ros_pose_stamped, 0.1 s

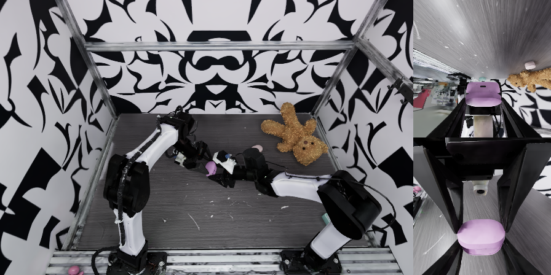R 300 34 139, 29 87 -40, 95 -32 -1, 58. L 308 57 167, -21 -64 -74, 95 -31 0, 58. Camera -115 73 879, 62 -1 -78, -1 -100 1
right_pose: {position: {x: 0.3003, y: 0.0339, z: 0.1386}, orientation: {x: -0.681, y: -0.485, z: -0.444, w: 0.323}}
right_gripper: {position: 0.0585}
left_pose: {position: {x: 0.3080, y: 0.0567, z: 0.1671}, orientation: {x: 0.753, y: 0.549, z: -0.295, w: 0.213}}
left_gripper: {position: 0.0582}

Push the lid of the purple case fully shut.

right_pose: {position: {x: 0.3012, y: 0.0337, z: 0.1338}, orientation: {x: -0.669, y: -0.476, z: -0.462, w: 0.336}}
right_gripper: {position: 0.0520}
left_pose: {position: {x: 0.3087, y: 0.0583, z: 0.1674}, orientation: {x: 0.717, y: 0.518, z: -0.382, w: 0.269}}
left_gripper: {position: 0.0540}
